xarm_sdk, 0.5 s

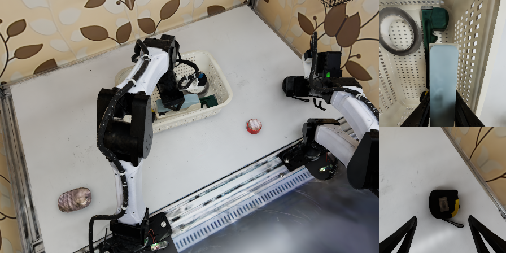R 201 -401 67, 60 -27 -76, -41 -91 0, 92. L 308 34 100, -2 -16 -99, -99 16 0, 34. Camera -167 217 811, 45 -23 -86, -45 -89 0
right.set_servo_cartesian([200.5, -401.2, 66.7, -179.9, -40.9, -24.2])
right.set_gripper_position(847)
left.set_servo_cartesian([307.9, 33.6, 100.4, -179.8, -9.0, -99.4])
left.set_gripper_position(311)

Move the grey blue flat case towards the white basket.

right.set_servo_cartesian([230.3, -415.7, 26.5, -179.8, -40.6, -24.9])
right.set_gripper_position(850)
left.set_servo_cartesian([308.1, 29.7, 52.6, -179.8, -9.5, -98.4])
left.set_gripper_position(169)
